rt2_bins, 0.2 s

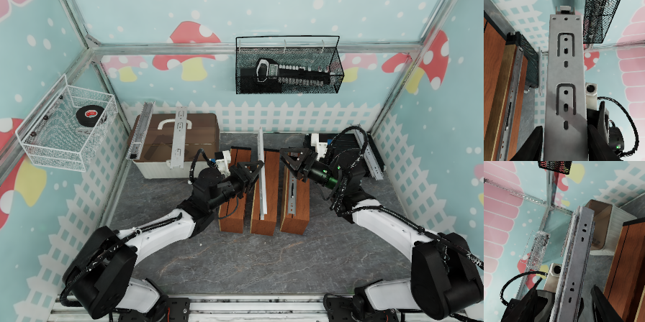R 366 -78 287, 56 83 0, 27 -18 -94, 51. L 335 2 261, 63 -77 -4, -6 -11 99, 41. Camera -127 57 873, 63 -1 -78, 0 -100 1

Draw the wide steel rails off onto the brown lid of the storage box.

0 143 120 123 89 106 148 230 135 125 122 175 127 128 255
